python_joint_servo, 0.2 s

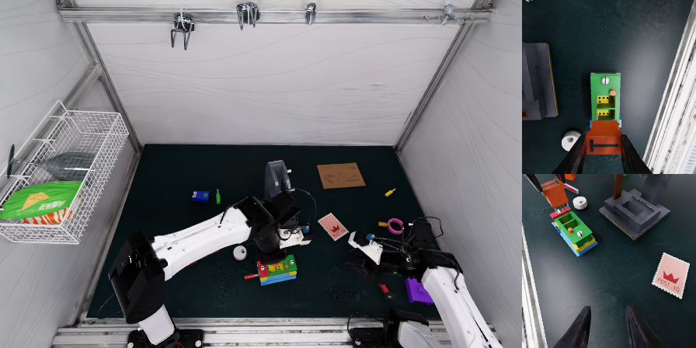R joints -11 51 31 -50 -47 -64, 190 -214 121, 35 68 -64, 88 -47 -1, 35. L joints -54 96 80 -60 6 25, 198 4 139, 4 -26 -96, -98 -18 1, 37. Camera -121 56 877, 64 -1 -77, -1 -100 1
right.servo_j([-0.184, 0.898, 0.546, -0.880, -0.820, -1.118])
right.gripper.move(0.035)
left.servo_j([-0.947, 1.671, 1.400, -1.045, 0.111, 0.441])
left.gripper.move(0.037)

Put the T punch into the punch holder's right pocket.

right.gripper.move(0.036)
left.servo_j([-0.947, 1.679, 1.406, -1.064, 0.105, 0.445])
left.gripper.move(0.024)
